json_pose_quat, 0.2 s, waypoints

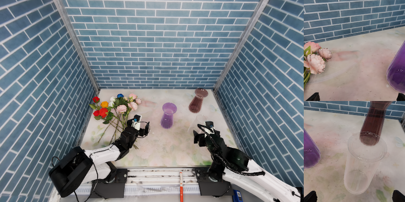R 200 -246 192, 90 2 -45, 6 -99 9, 92. L 291 126 160, 91 -36 -22, -37 -93 -1, 92. Camera -145 73 876, 65 -2 -76, -1 -100 1
{"right": {"position": [0.200, -0.246, 0.192], "rotation": [0.021, 0.849, 0.049, 0.526], "gripper": 0.092}, "left": {"position": [0.291, 0.126, 0.160], "rotation": [0.116, 0.766, -0.149, 0.614], "gripper": 0.092}}

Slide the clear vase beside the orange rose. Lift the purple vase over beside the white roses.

{"right": {"position": [0.200, -0.256, 0.201], "rotation": [0.000, 0.827, -0.012, 0.562]}, "left": {"position": [0.291, 0.085, 0.176], "rotation": [0.170, 0.740, -0.201, 0.619]}}
